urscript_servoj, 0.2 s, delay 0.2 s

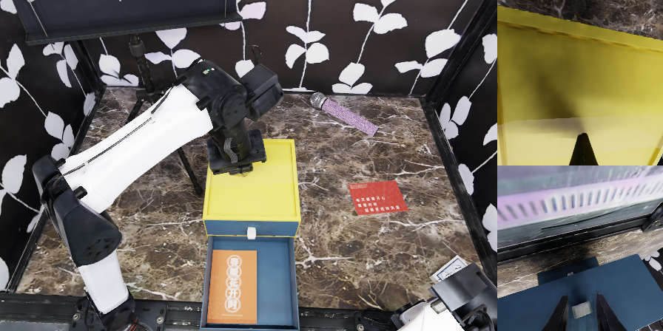R joints 121 101 73 -63 41 -59, -51 20 113, 58 28 -76, -5 95 31, 28. L joints -46 102 112 -87 -1 -57, 247 47 237, 13 -14 -98, 17 -97 17, 0. Camera -123 23 777, 58 2 -82, 4 -100 1
servoj([2.1083, 1.7700, 1.2669, -1.0977, 0.7108, -1.0226]) # right
rq_move(181) # right
servoj([-0.8001, 1.7845, 1.9463, -1.5243, -0.0102, -0.9910]) # left
rq_move(255) # left

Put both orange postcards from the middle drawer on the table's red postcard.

servoj([2.1470, 1.7353, 1.3396, -1.2197, 0.6915, -0.9580]) # right
rq_move(120) # right
servoj([-0.7983, 1.8270, 1.8989, -1.5688, -0.0090, -0.9876]) # left
